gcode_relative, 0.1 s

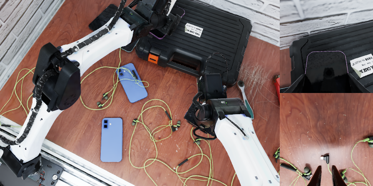R 354 -127 47, 11 -1 -99, -15 -99 0, 21. L 644 107 115, 75 -21 -63, -26 -97 3, 72. Camera 149 1 758, 28 12 -95, 42 -91 1

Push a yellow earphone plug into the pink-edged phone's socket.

T1 G91 G1 X0.0 Y0.0 Z0.0 A0.0 B-0.2 C0.1 S21.0
T2 G91 G1 X0.0 Y0.3 Z-1.1 A-0.1 B0.0 C0.2 S30.9
